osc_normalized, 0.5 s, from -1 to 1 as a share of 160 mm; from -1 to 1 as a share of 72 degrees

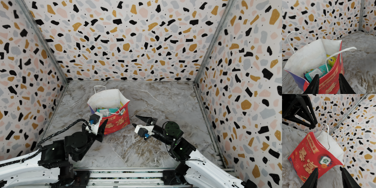R 196 -56 296, 51 86 -1, 66 -38 65, 41. L 199 101 304, 91 -36 -19, -40 -90 -19, 33. Camera -126 -71 888, 64 -1 -77, -1 -100 1

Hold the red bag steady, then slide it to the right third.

[0.071, 0.189, -0.047, 0.153, 0.029, -0.133, 0.14, -0.031, 0.107, 0.102, -0.385, 0.182, 0.066, 0.27]
